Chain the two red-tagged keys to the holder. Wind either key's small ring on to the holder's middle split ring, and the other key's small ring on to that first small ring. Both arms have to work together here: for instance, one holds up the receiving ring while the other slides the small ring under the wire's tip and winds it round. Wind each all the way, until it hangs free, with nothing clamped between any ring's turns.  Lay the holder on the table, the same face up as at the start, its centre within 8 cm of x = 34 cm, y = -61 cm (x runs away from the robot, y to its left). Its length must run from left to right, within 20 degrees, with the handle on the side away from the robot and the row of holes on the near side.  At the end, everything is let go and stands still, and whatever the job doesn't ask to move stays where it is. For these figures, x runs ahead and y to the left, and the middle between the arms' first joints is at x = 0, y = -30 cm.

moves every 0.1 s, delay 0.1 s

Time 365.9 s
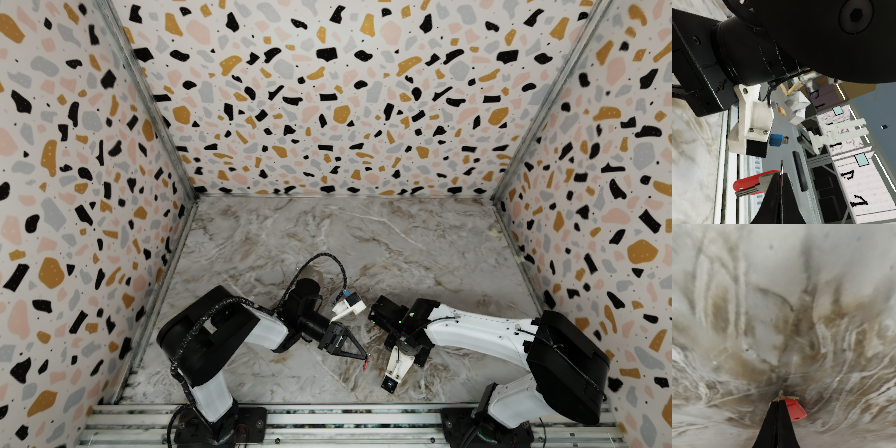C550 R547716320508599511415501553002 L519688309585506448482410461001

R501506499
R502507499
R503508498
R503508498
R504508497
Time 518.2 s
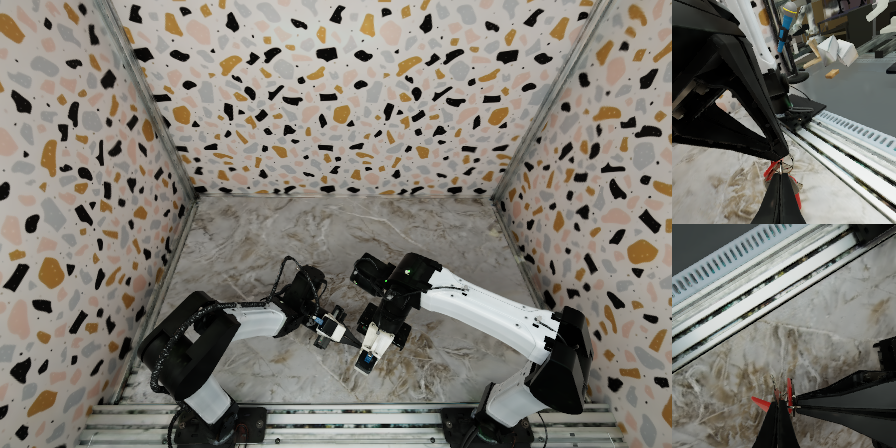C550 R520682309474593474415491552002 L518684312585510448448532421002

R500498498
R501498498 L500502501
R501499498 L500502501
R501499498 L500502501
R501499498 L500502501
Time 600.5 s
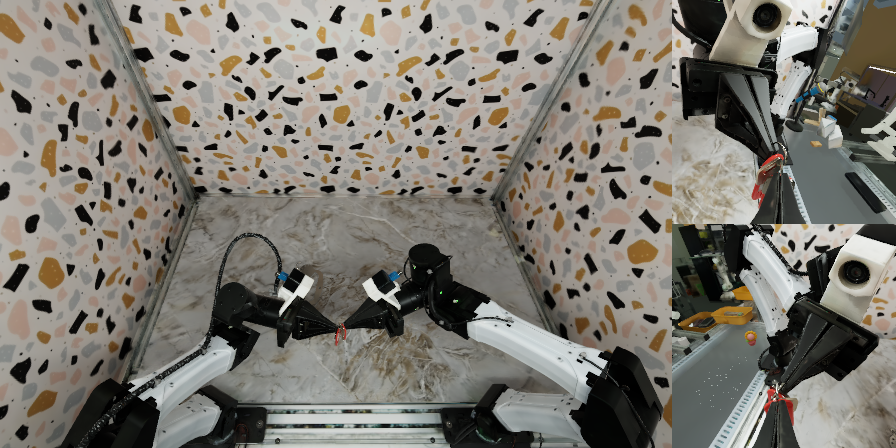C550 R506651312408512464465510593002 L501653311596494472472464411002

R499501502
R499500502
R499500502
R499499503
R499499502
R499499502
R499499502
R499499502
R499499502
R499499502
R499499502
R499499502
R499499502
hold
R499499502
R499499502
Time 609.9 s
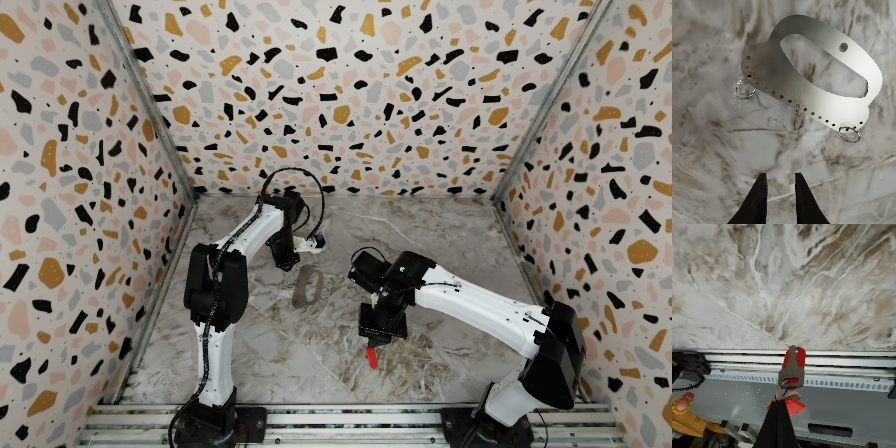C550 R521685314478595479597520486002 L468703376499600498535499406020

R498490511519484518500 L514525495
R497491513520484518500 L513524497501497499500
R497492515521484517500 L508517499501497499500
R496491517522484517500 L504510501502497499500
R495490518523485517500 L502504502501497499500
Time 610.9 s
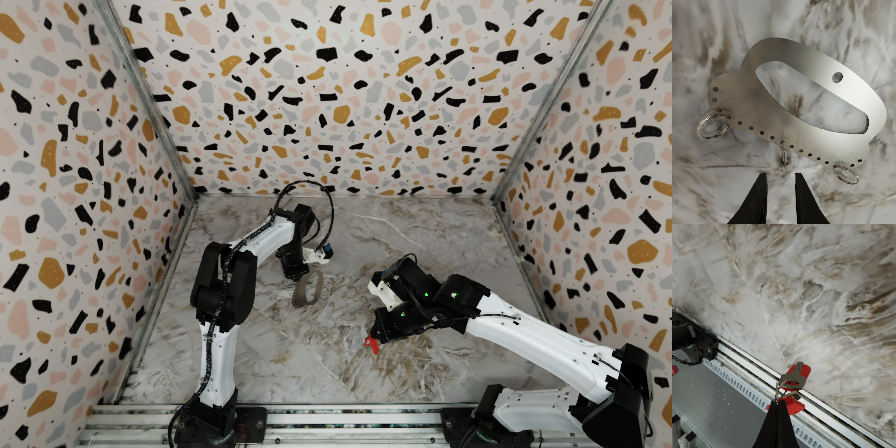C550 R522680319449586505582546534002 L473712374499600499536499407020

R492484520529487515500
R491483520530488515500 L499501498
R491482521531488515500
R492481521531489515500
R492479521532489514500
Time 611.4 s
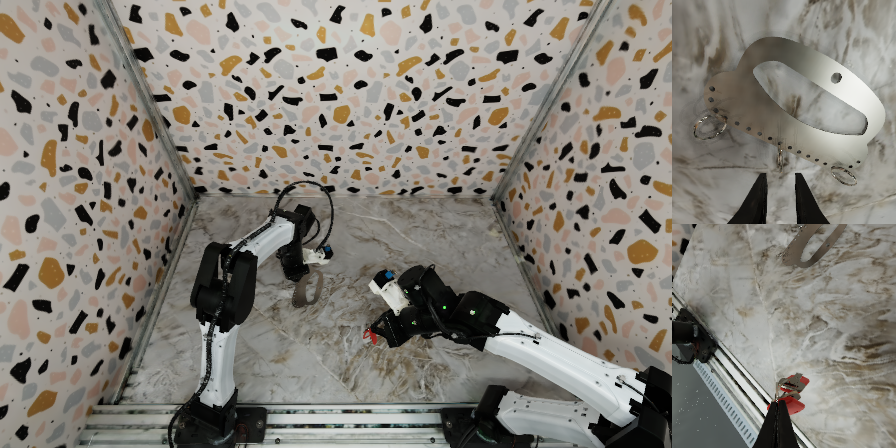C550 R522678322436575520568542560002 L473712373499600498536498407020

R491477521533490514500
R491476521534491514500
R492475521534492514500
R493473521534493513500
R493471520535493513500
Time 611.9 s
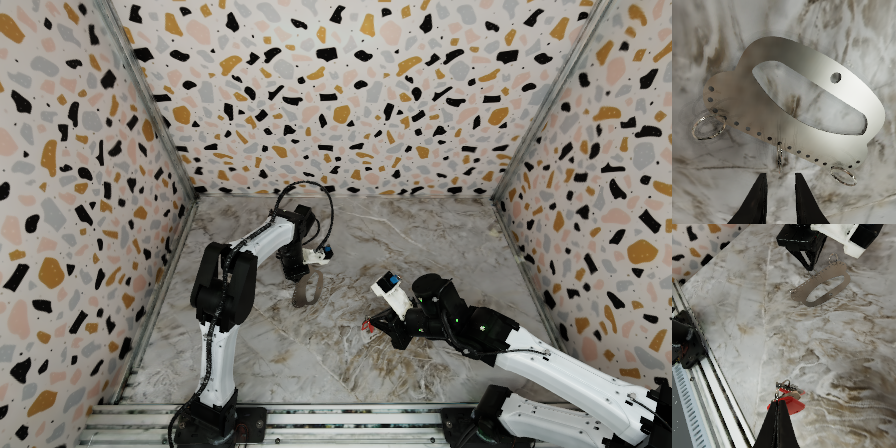C550 R522676326428562531558529576002 L473712373499600498536498407020

R493470520536494513500
R494470519536494513500
R495469519537496512500
R496467519538496512500
R496465518538497512500
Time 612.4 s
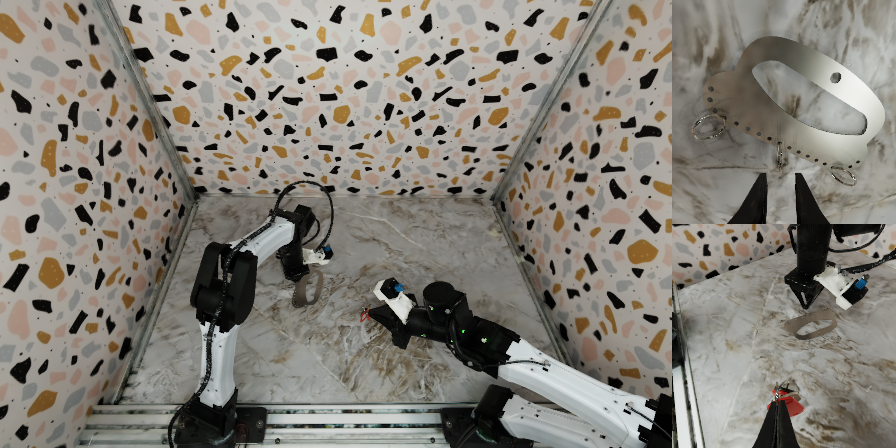C550 R521674330421544542548504588002 L473712373499600498536498407020

R497464518538498513500
R498462517539499513500
R499462516539500512500
R499462515539501512500
R500462515539502511500
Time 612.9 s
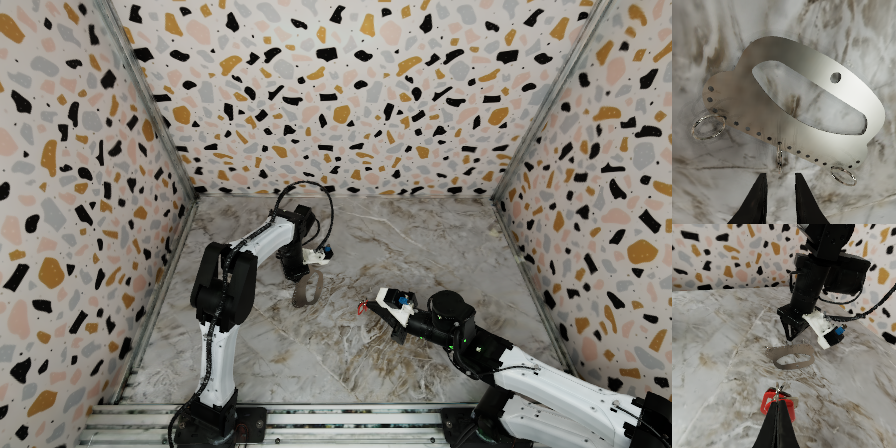C550 R520671334417526549545479587002 L473712373499600498536498407020

R502462514539503511500
R503460514539504512500
R505459512538504512500
R506459510537505512500
R508459507532505512500
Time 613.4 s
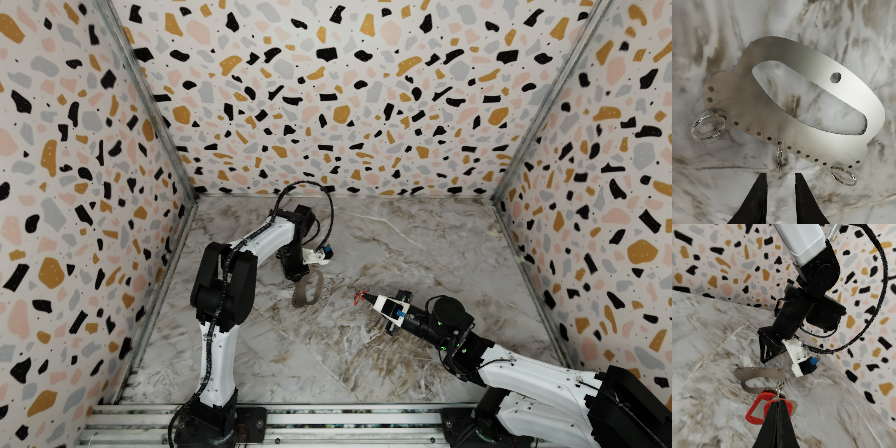C550 R518669339416505554545450574002 L473712373499600498536498407020

R508459505532505512500
R509461505532506511500
R510465504529506510500
R511468500522505510500
R513467498517504510500
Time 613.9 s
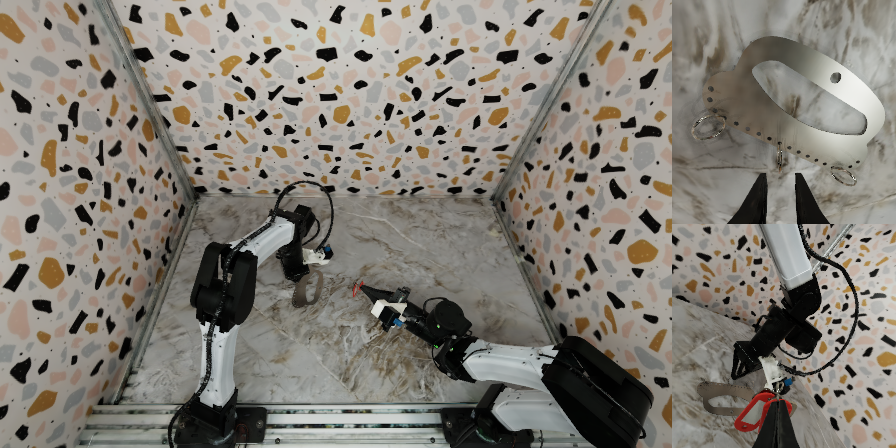C550 R517666342417490555548436561002 L473712373499600498536498407020

R513471497513504509500
R512477498510503507500
R511481498509503506500
R511482498508503506500
R509482497507502506500
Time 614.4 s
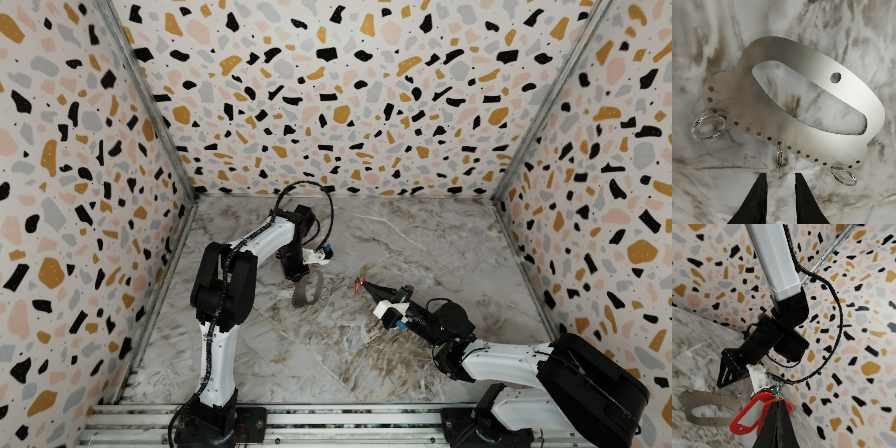C550 R518662342418483555551433555002 L473712373499600498536498407020

R507483498506502506500
R505485498505501505500
R503490499503501503500
R501496499
hold
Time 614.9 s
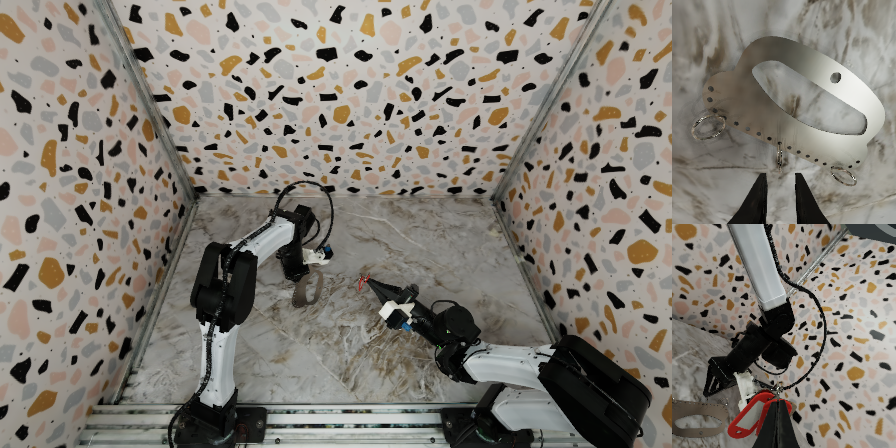C550 R520658341420476555555433550002 L473712373499600498536498407020

R499502500
R499503500
R499503500
R499503500
R499503500
R499503500
R499503500
R499503500
R499503500
R499502500
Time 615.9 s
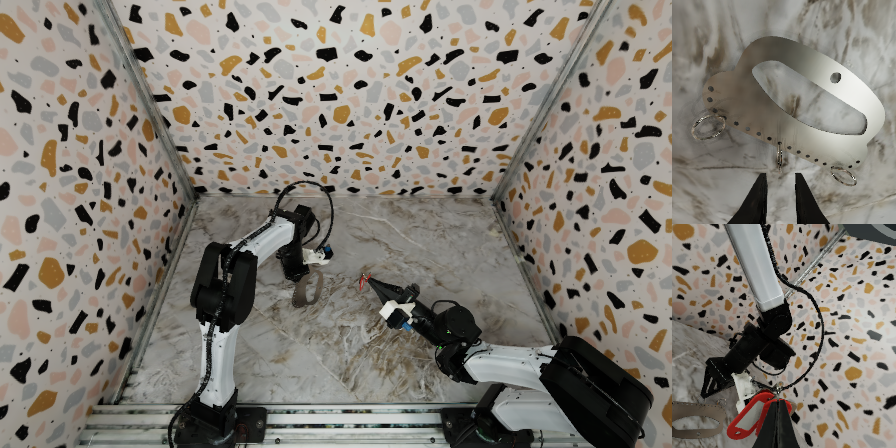C550 R520657341421476556555433550002 L473712373499600498536498407020

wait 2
R501507496496500493500 L500500500503500494500
R503512493492501486500 L500501500505500489500
R505517490490502479500 L501500501507501484500
R505524491488503475500 L502498508510501481500
R502534494485503470500 L505499512509501485500
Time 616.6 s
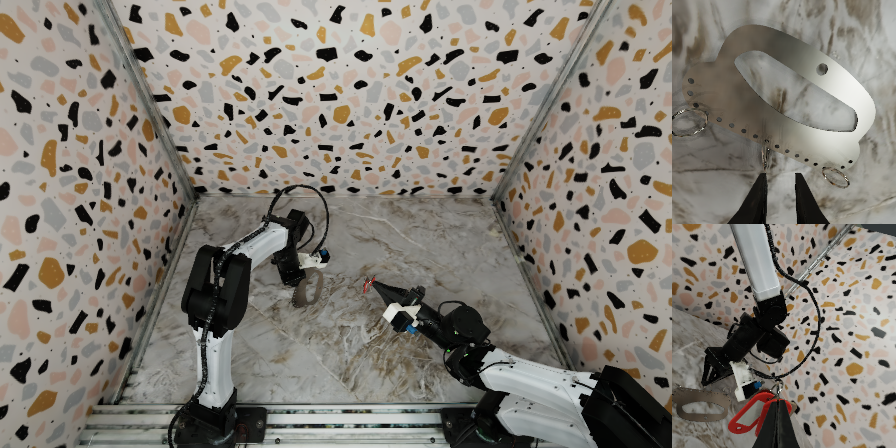C550 R523657337419488558548429552002 L471714370510600500537496407020

R502536495485503468500 L508502512507502490500
R504535494486502468500 L510503512505502493500
R506533492487501468500 L508506508503502496500
R507531491488500468500 L505505505502502497500
R508527490489499469500 L504505504
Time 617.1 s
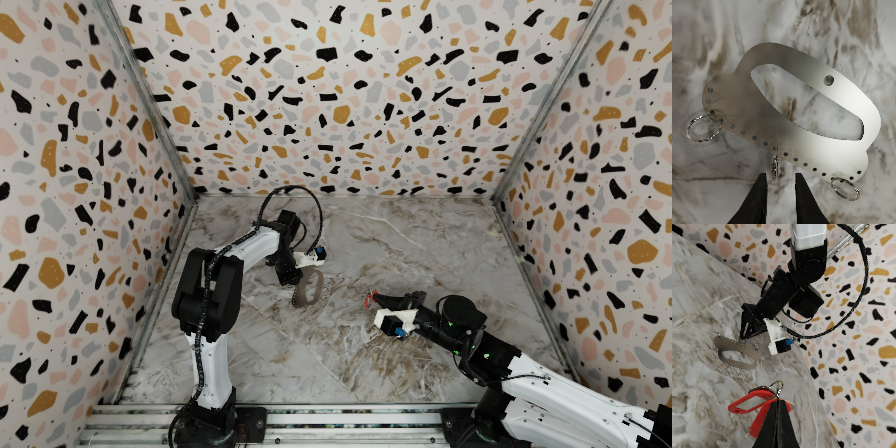C550 R524667335423526558523426563002 L472714372517598505537499407020

R509523489491498470500 L504504504501501498480
R510523488492497470500 L503504503501501498480
R510524488492496470500 L503503503500501498493
R510523488492495470500 L503504503
R511520488493494470500 L502504502
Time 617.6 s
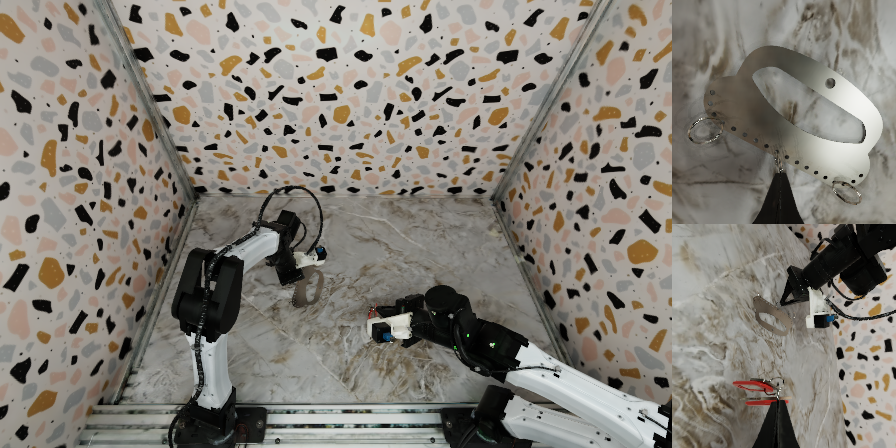C550 R526674331433554552498430571002 L473714373518598506536499407000

R511518487494494471500 L501504502
R511517487494493471500 L501501502
R512517487494492472500 L500498501
R513517487494492471500 L507488499
R513516487494491472500 L514478498
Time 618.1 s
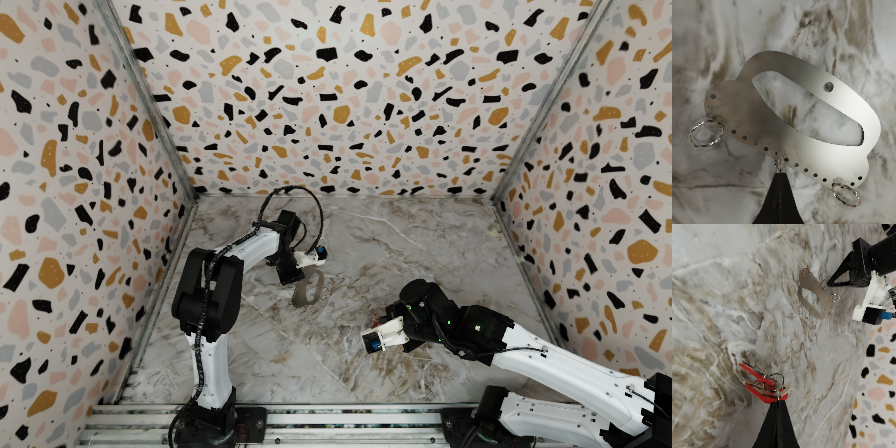C550 R528681327454579540467443575002 L474714373519598506535499407000

R513514487494491474500 L517468495
R513513489495492476500 L519463491
R511508491496494483500 L513460484
R509504493498496489500 L508455481500497501500
R507501496499498493500 L503452481501497501500
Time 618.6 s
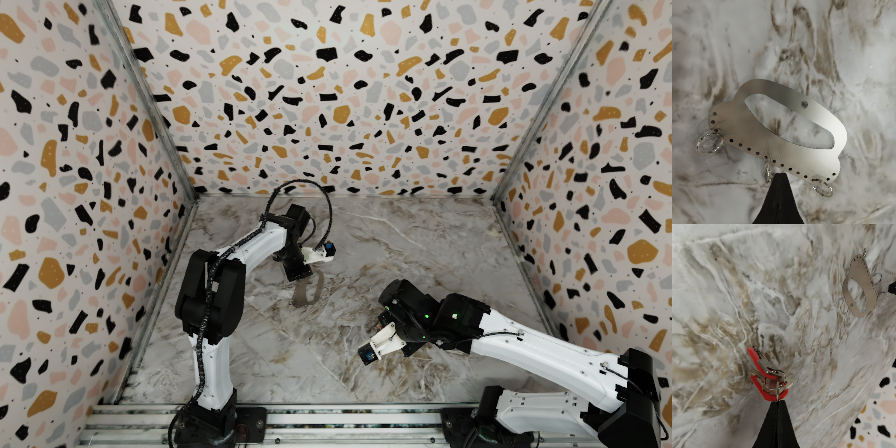C550 R531686324471590533450457575002 L480705370520598504533497406000

R504499497499498495500 L500455482501497501500
R503498497499498496500 L497463484501497501500
R502498498499498497500 L495475488500497502500
R501499498 L495479489500497502500
R501501498 L495479490
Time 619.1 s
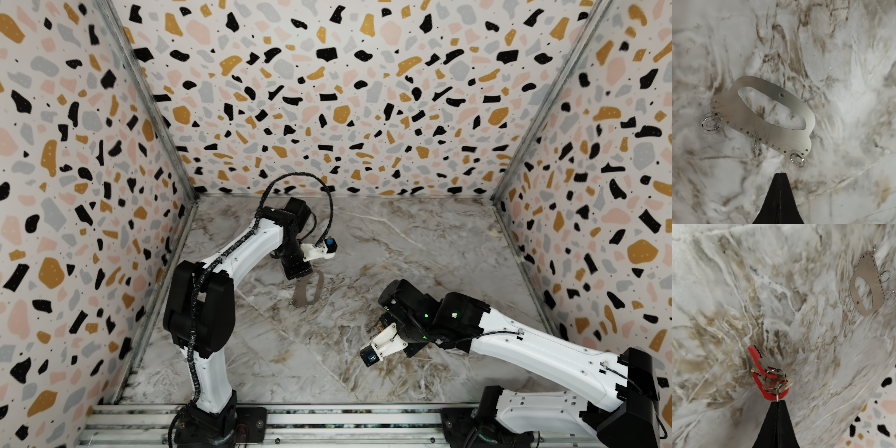C550 R532685323473591532448458574002 L480696366520598504534497406000

L495477491
L496476492503498501500
L496477492503498501500
L496479492502498501500
L495480492
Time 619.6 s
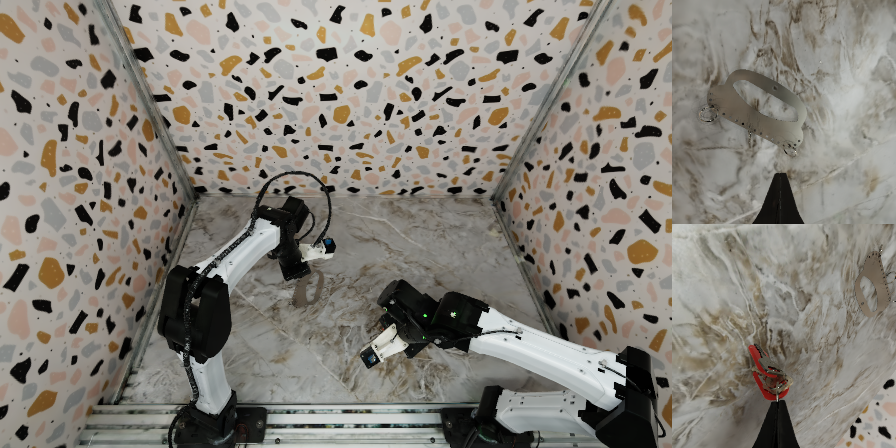C550 R532685323474592531446460574002 L479692363520598504535497406000

L496483493
L496484495
L497485497502498501500
L497486497502498501500
L498486498503498501500
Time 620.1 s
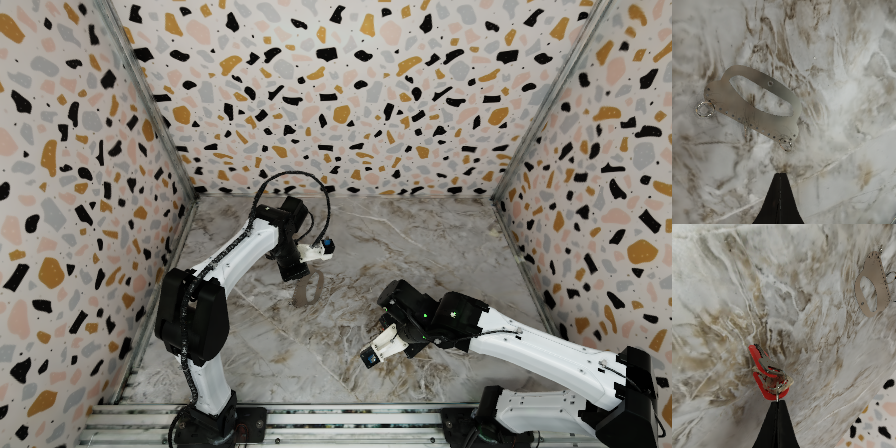C550 R532685323474592531446460574002 L478691362520598503535496406000

L498486499503498501500
L498487499503498501500
L499492500
L499498500
hold
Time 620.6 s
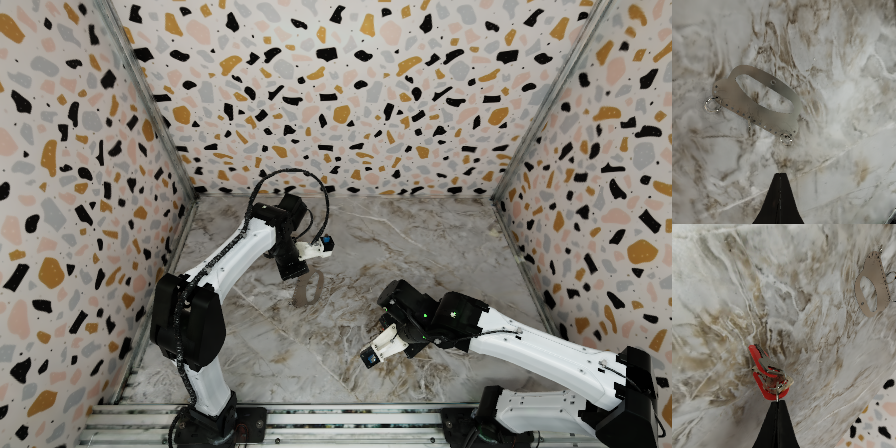C550 R532685323474592531446460574002 L478687361519598506536499407000

L499502501
hold
hold
hold
hold
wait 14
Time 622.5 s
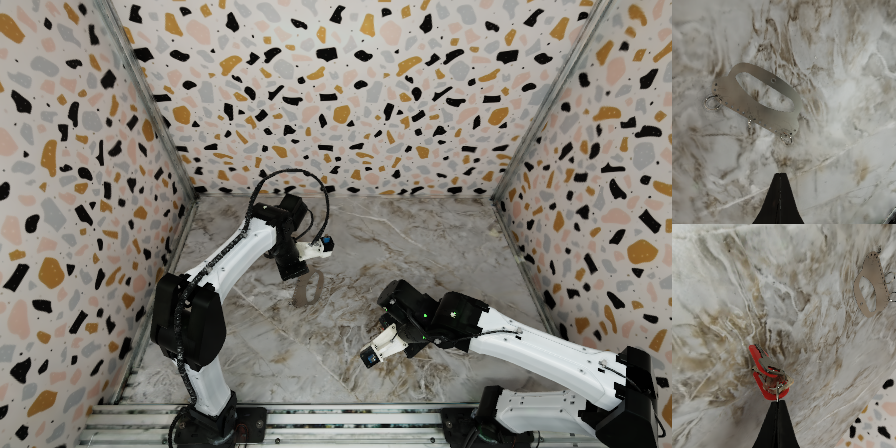C550 R532685323474591531447459574002 L478687361518598506537499407000

hold
L496512507500501500520
L492524515500501500520
L489535521500501500515
L488532517
L489535514
L491535513
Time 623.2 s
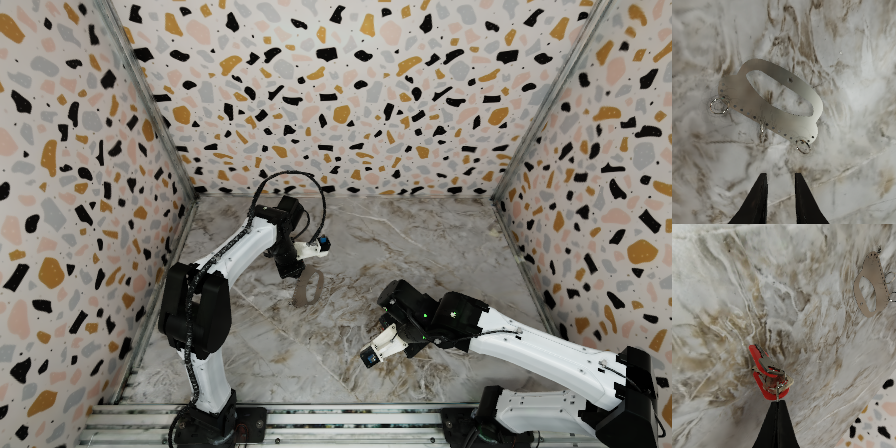C550 R532685323474591531447459574002 L475696367518598506537499407020

L491537513
L491536511
L494531508
L497525504
L498521501
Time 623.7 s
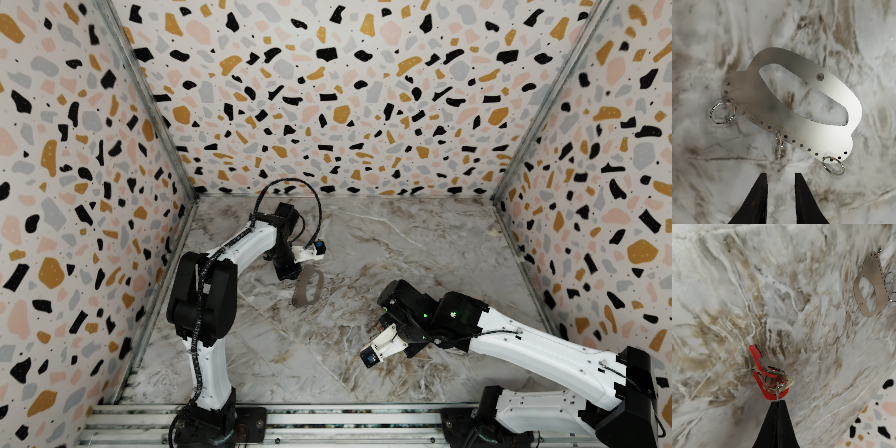C550 R532685323474591531447459574002 L472707373517598506536500407020

L498518499
L499516497
L499516496
L500515495
L500515494
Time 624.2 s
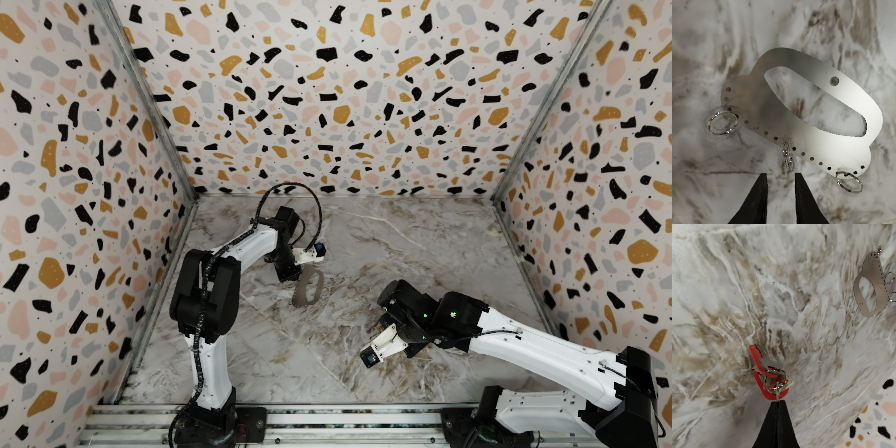C550 R532685323474591531447459574002 L472712374518598508536501407020

L500516494
L500515493497500499500
L500513493497500499500
L500510493497500499500
L500508492
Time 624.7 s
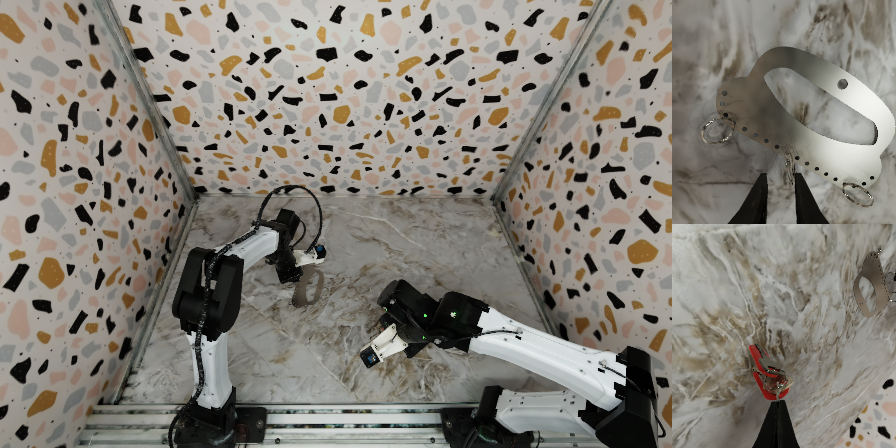C550 R532685323474591531447459574002 L472714375518598508536501407020

L500508492497500499500
L500508492497500499500
L499507493
L499504496
L500502498
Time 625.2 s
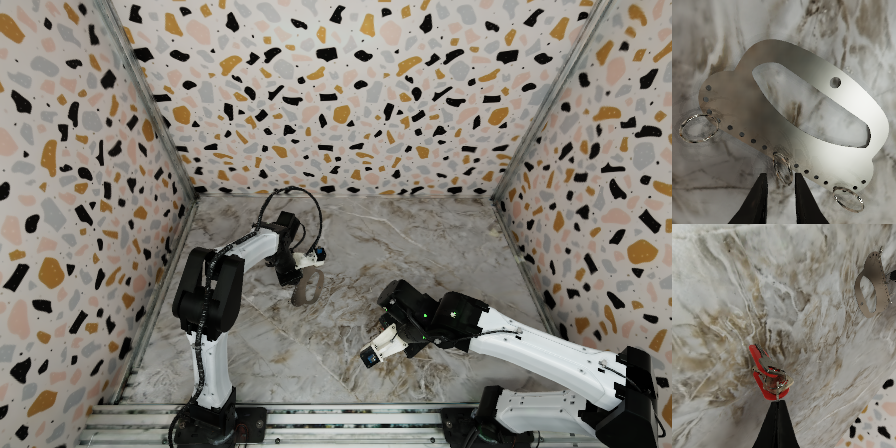C550 R532685323474591531447459574002 L472716373518598506536499407020

hold
hold
hold
hold
L499500501500500500480
L498500503500500500480
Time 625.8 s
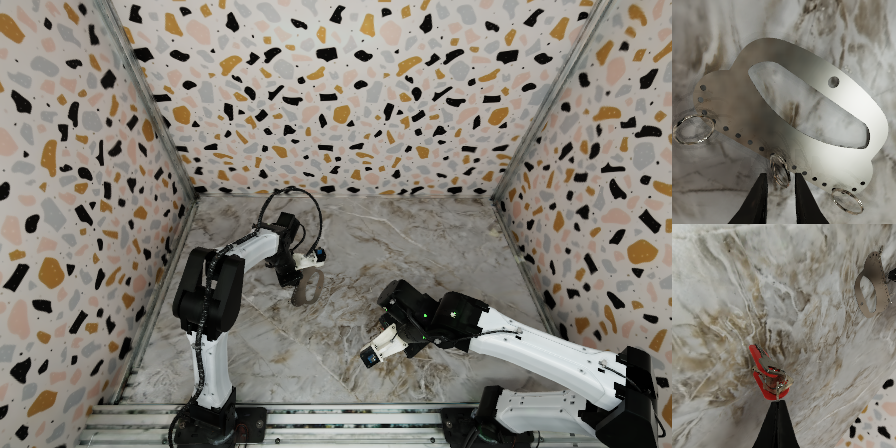C550 R532685323474591531447459574002 L473716373519598506536499407013

L498500503500500500494
L498500503
L499500502
L499500502
L499497502
L499494502
L506484501
L513474499
